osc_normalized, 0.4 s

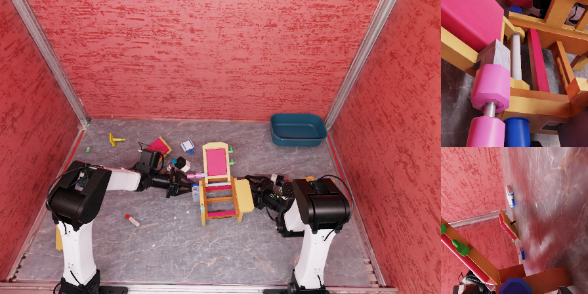R 375 -173 53, 68 71 -20, -26 -3 -97, 51. L 358 35 53, 2 -93 -36, -96 -11 24, 18. Camera -117 -55 872, 63 -1 -78, 1 -100 2

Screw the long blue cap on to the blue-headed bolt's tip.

[0.000, 0.001, 0.012, 0.007, -0.009, 0.012, 0.65, 0.000, 0.000, 0.000, 0.000, 0.000, 0.000, 0.75]
